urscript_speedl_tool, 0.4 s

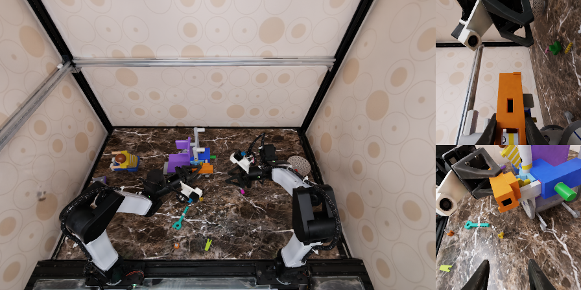R 55 745 438, -90 43 9, 23 28 93, 44. L -75 719 457, 84 2 54, -3 100 0, 27. Camera 888, 1 77 64, 100 -1 0

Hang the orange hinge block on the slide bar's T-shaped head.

speedl(in_tool([0.000, 0.000, 0.000, 0.00, 0.00, 0.00]), a=5) # right
rq_move(137) # right
speedl(in_tool([-0.002, 0.004, 0.001, 0.00, 0.00, 0.00]), a=5) # left
rq_move(198) # left
